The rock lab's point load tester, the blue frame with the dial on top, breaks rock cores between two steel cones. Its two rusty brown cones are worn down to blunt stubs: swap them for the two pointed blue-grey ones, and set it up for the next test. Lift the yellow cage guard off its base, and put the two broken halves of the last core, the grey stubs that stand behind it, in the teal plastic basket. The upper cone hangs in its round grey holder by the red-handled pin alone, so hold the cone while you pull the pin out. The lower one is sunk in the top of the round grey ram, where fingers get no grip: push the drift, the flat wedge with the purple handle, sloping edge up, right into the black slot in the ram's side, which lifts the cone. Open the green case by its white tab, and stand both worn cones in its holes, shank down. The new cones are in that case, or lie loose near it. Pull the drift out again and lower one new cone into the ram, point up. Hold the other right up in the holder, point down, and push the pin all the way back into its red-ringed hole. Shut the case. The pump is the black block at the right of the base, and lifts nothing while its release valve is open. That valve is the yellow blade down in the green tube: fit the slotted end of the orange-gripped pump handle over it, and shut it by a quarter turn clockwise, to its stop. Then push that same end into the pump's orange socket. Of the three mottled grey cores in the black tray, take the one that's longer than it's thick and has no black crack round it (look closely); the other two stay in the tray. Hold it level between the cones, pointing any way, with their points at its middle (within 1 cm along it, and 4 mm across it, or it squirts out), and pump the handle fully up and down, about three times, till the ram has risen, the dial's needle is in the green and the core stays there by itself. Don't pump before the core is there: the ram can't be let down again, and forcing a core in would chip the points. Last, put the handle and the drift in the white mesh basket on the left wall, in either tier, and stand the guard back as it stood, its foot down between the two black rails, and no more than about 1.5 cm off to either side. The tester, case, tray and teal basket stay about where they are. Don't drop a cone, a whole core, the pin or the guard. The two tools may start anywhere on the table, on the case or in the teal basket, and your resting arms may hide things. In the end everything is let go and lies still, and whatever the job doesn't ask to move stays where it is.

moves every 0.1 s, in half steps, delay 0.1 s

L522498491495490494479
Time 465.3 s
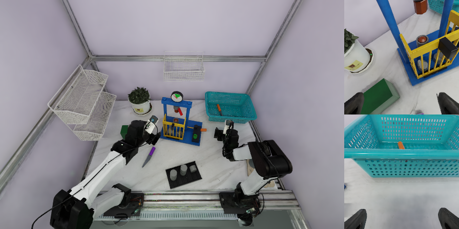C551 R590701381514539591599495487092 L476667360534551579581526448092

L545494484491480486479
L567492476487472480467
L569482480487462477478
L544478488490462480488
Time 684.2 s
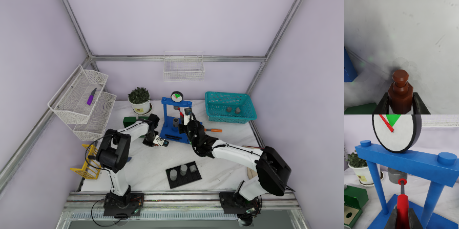C551 R516657374471520594596501529015 L470714359506599509464510407027

L488508453481502508490
L487506457481500508490
L487504467485500506490
L491500478489500504490
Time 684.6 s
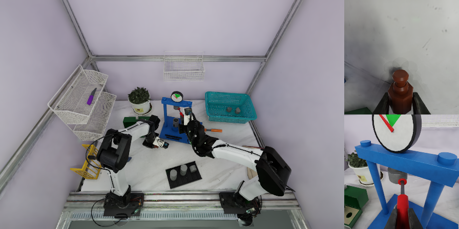C551 R516657374471520594596501529015 L470715355503600504463505407027

L495500486495500504490
L494500488
L496500489
L498500493
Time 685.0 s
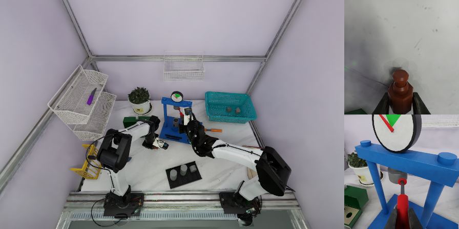C551 R516657374471520594596501529015 L469716354502600501462502407027

L498500496
hold
hold
hold
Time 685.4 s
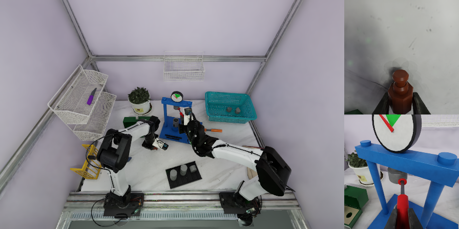C551 R516657374471520594596501529015 L469716352501600500462500407027

L500500503501500498519
L502500504501500498519
L502500504501500498514
L504500505
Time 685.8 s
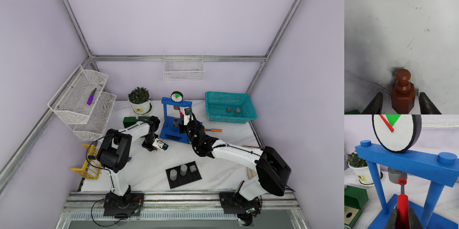C551 R516657374471520594596501529015 L469716352501600499462500407045

L504500505
L504500505
L504450508508500496500
L504400511512500494500
L504400511515500494500
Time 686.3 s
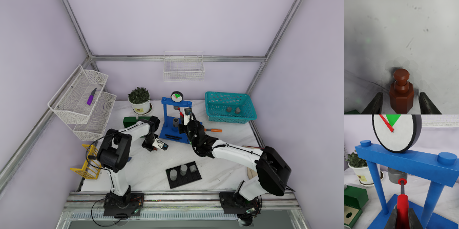C551 R516657374471520594596501529015 L469716352501600499462499407045

L506414512515500494500
L500456500504454495500
L499484494495410494500
L500488500496372492500
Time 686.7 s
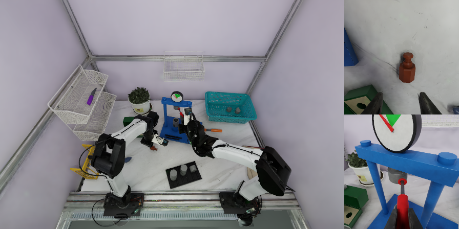C551 R516657374471520594596501529015 L469704353503600505471505405045

L504488505497352490500
L504488508497342490500
L504488508497338490500
L504486508499336489500
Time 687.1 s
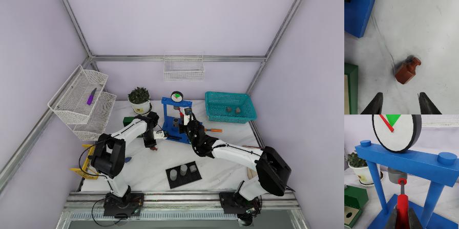C551 R516657374471520594596501529014 L469704352503600504536502407045

L504486511500334490500
L504488511500334490500
L504486511500334490500
L504486511500334490500
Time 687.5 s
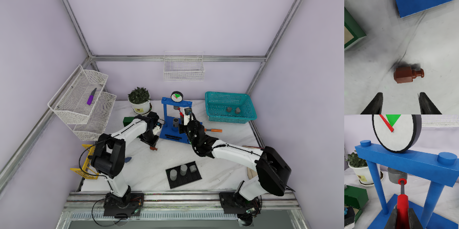C551 R516657374471520594596501529014 L469704352502600504591499459045

L504486511500332490500
L503488512500332490500
L503486512499332492500
L503486512499334492500
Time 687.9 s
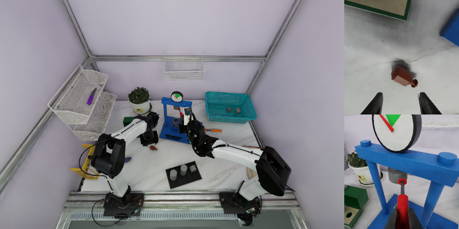C551 R516657374471520594596501529014 L469704352503600503594496535045

L500486513500334493500
L500494510500378497500
L500500510498422499500
L498506509499460502500
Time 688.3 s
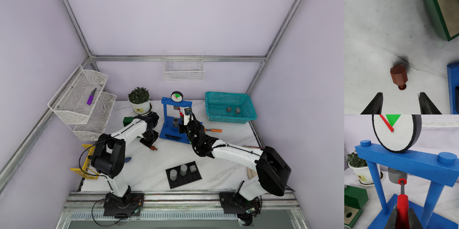C551 R516657374471520594596501529014 L469704353503600503550496587045

L498512509498478503500
L498514509498488503500
L498510509498492503500
L500504510
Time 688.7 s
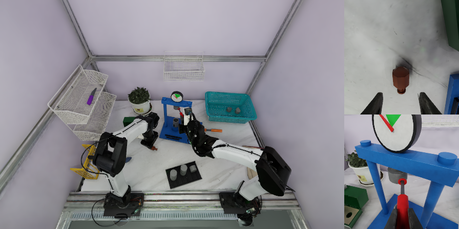C551 R516657374471520594596501529014 L469706352502600500539500592045

L500498510
L499494512
L500494513
L500494513
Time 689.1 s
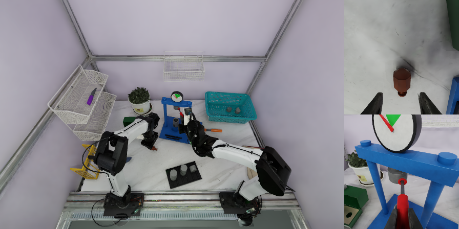C551 R516657374471520594596501529014 L469707352502600499538501592045

L500496510
L498498506
L496500502
L496500502
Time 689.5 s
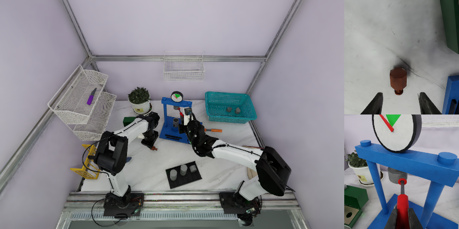C551 R516657374471520594596501529014 L470707353502600500537499593045

hold
L494510501496500489500
L491522498491498478500
L494532495488500470500
L497540490486502469500
L507538485488506470500
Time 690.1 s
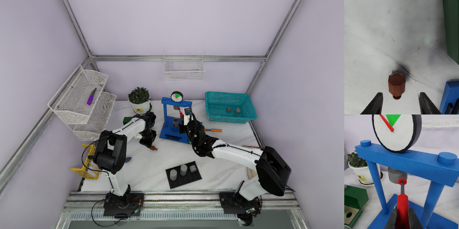C551 R516657374471520594596501529014 L467709354509600497534499594045

L511532486493506477500
L511526489497506485500
L509524492499506489500
L506526492497504490500
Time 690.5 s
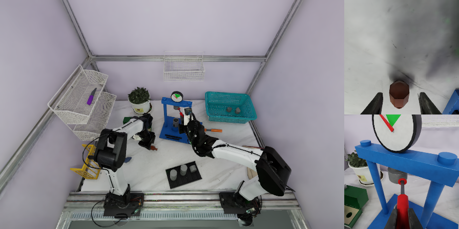C551 R516657374471520594596501529014 L467713354517598494535500594045

L504528491498504493500
L503522490498504493500
L503516490496504495500
L503510490496502495500
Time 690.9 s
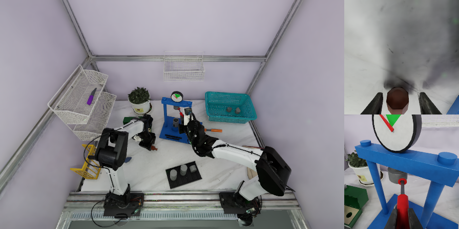C551 R516657374471520594596501529014 L468715354518598494536499593045

L503510490496502495500
L503508490496502495500
L503508490496502495500
L500506490
